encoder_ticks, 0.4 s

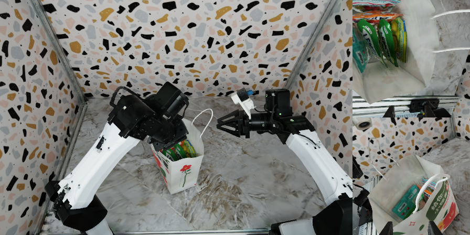R joints 8 82 77 -35 -67 -12, 311 -100 328, 16 95 -25, 87 -26 -42, 36. L joints -48 98 128 -91 0 -69, 239 46 347, 33 -36 -87, 28 -84 46, 28. Camera -115 58 883, 63 -1 -77, -2 -100 0
2141,2978,2919,1652,1284,1915,36,1504,3161,3507,1009,2043,1264,28

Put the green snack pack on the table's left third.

2200,2980,2889,1798,1365,2014,36,1502,3247,3470,1007,2066,1231,28
